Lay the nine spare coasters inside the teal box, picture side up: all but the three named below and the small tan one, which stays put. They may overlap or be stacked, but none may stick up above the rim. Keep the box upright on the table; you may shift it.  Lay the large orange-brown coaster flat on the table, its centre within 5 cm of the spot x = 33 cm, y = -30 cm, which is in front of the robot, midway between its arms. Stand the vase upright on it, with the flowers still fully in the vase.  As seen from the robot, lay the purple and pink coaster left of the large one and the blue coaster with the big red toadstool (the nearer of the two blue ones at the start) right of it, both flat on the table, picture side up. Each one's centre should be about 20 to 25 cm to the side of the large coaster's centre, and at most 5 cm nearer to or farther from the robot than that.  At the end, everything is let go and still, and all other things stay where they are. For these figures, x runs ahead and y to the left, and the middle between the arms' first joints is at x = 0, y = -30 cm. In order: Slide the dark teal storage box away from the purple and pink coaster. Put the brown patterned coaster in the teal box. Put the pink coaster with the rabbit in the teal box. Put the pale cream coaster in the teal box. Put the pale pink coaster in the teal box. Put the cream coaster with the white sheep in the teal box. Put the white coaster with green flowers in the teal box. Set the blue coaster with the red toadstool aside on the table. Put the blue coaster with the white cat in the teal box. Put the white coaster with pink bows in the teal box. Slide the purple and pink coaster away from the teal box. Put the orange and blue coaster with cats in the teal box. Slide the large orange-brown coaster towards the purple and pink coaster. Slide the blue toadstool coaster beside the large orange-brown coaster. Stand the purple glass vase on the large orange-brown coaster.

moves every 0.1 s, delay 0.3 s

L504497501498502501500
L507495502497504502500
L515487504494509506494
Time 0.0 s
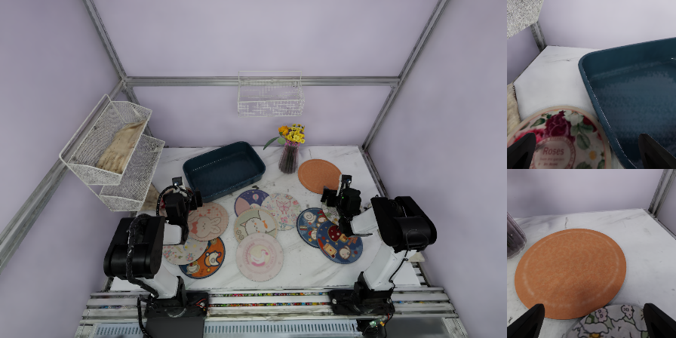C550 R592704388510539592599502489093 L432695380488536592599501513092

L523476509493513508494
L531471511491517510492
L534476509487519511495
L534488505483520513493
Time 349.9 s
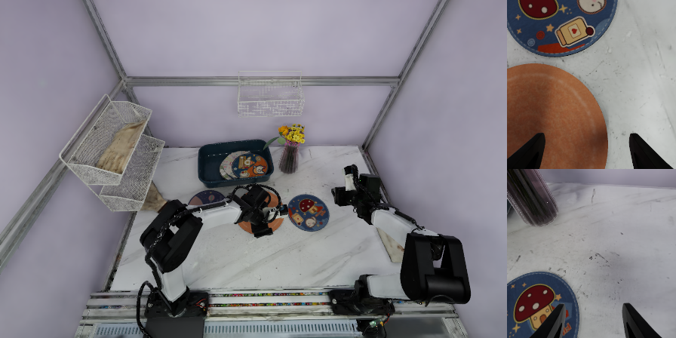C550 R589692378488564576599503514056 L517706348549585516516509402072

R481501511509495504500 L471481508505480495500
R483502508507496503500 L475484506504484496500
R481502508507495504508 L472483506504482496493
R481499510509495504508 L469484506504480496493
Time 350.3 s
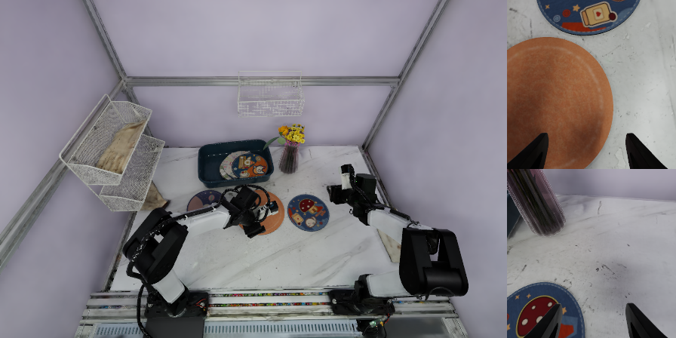C550 R586691382484558580598503517059 L508705348547585524532509406069

R483500507507496503500 L473487504503483496500
R481502507508495503500 L470486505504482496500
R480500509509495504500 L467486504503481497500
R483501507507496504500 L472489503503484498500
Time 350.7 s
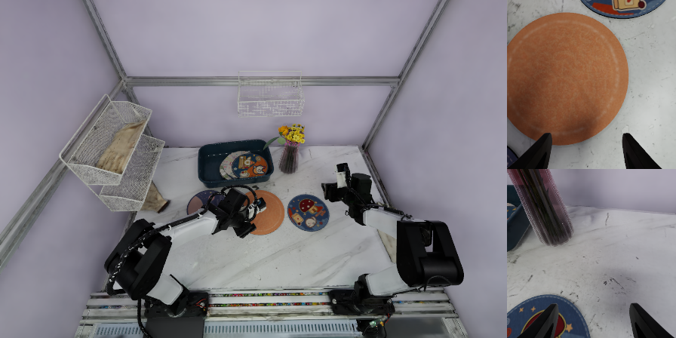C550 R581691386480552583598503521067 L498702348543584532549508413062

R482501507508496504507 L469487503503482498493
R481498509509495504507 L466489502502481497493
R483499506508496503500 L470492500501484498500
R482500507508495503505 L467491500501482498500
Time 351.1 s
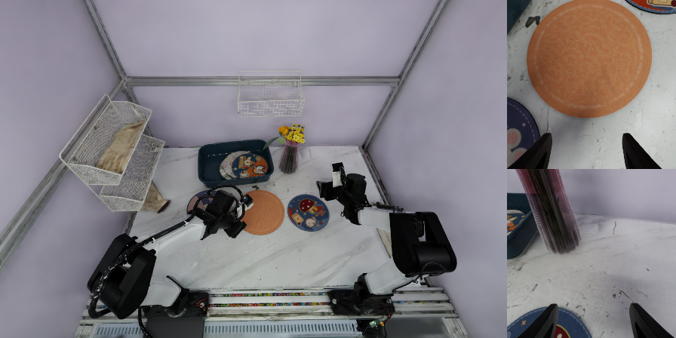C550 R577691389476545586597503525070 L488700348538583541565507424059

R481496509510495503500 L465491499501481498500
R483497507508496503500 L469493499501484499500
R482496508509495503500 L467492499501483499493
R480491511511495504500 L464492499501481499493
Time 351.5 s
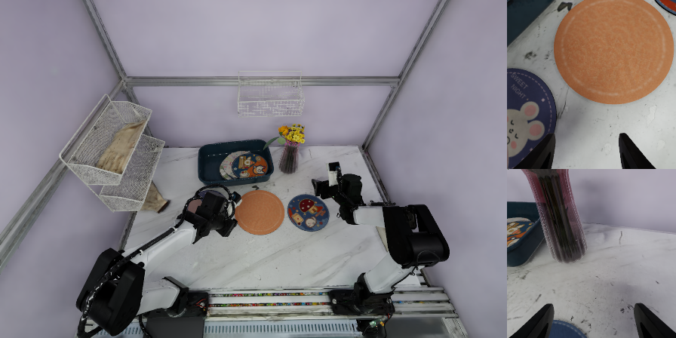C550 R573692393473539588596503528078 L477698348532583546578505438056

R483491510510496504500 L469494498501484499500
R481490511510495504507 L467493497501483499500
R480487513512495504507 L464493497500482499500
R483488512511495503500 L470494498500485499500
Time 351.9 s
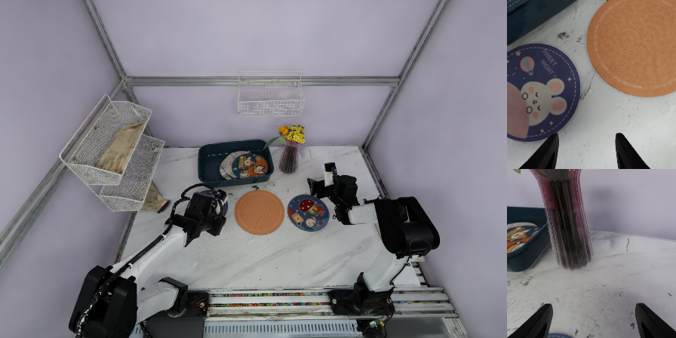C550 R569693395470534589595503531078 L467697348525583551588504452049

R481490511511495503500 L468494497501484499493
R482490510510495504500 L469494497501484499493
R482489509510495504500 L470494498501485499500
R483490508509495503507 L474494498501487500500
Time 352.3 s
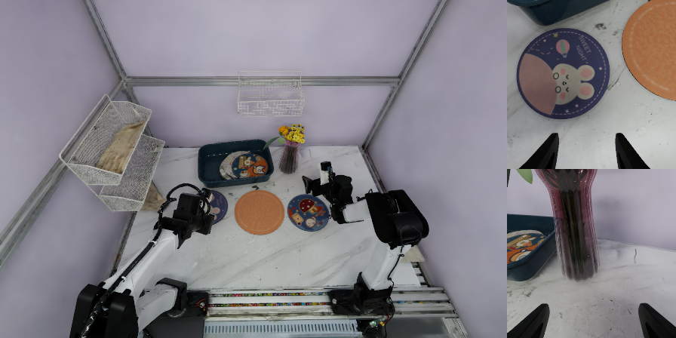C550 R565692399466526590594502535084 L456695348516583554595502470046

R485491506508496503507 L478495498501489500500
R486492506507496503500 L480493499501490500500
R488494504506497503500 L483492500502491500500
R489496503505497502500 L486491501503493501500
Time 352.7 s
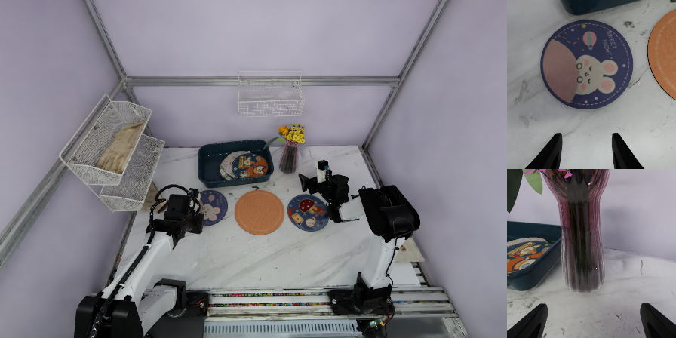C550 R562691402463520591593501538089 L448695347509584554599500484043

R490496501504497502500 L489490503504495501500
R490497501504497502500 L489489503504495501500
R490497501504497502500 L489489504504495501500
R490498501504497502500 L489489504504495501500
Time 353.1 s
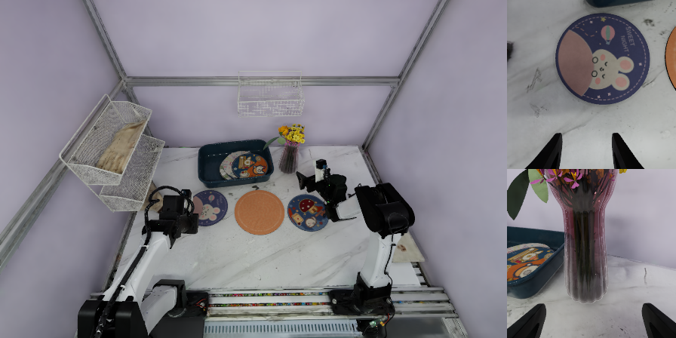C550 R560690404461515591592500539090 L443695346505585553600499493043

R490498501503497502500 L490488504504496501500
R492498500503498502500 L493488505505497501500
R493498499502498502500 L496488505505498501500
R493499498 L498487506505499501500
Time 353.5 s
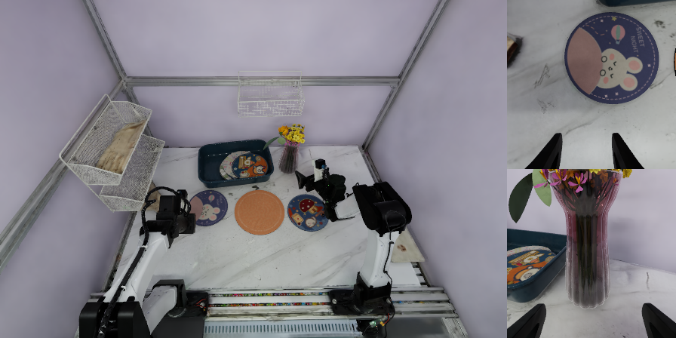C550 R559690405460512591591499540090 L440696345502585552600498498043

R494500498 L498487506505500501500
R494500498 L498488506505500502500
R495501498 L498487506505500502500
R497501499 L498488506505500502500
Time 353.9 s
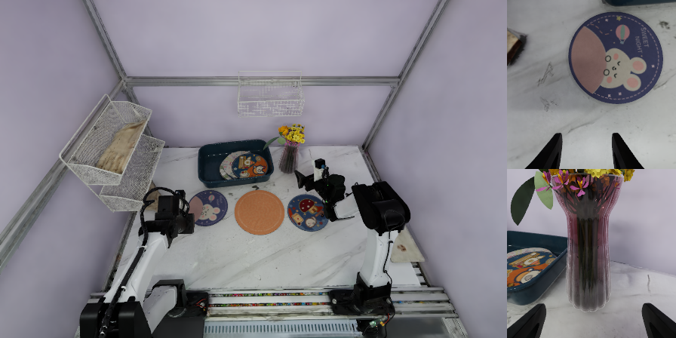C550 R558689405459511591591500541090 L439696345502585552600498500043

L499490506504500501500
L500495504
L500498502
hold
